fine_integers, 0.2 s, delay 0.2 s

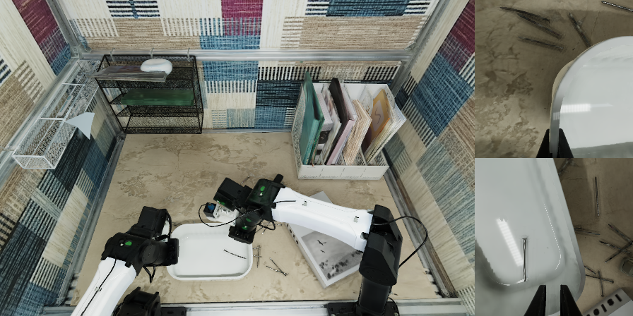R 205 49 139, 11 21 -97, 95 -32 4, 15. L 157 250 100, 27 -15 -95, -1 -99 15, 4. Camera -112 62 886, 62 -2 -78, -2 -100 0
20549,4949,13934,-24492,-17673,-3164,1547,15729,25015,10014,29580,191,4137,422

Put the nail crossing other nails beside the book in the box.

26601,-5689,12740,-23230,-20875,-415,1596,15746,25011,10041,29580,191,4135,0
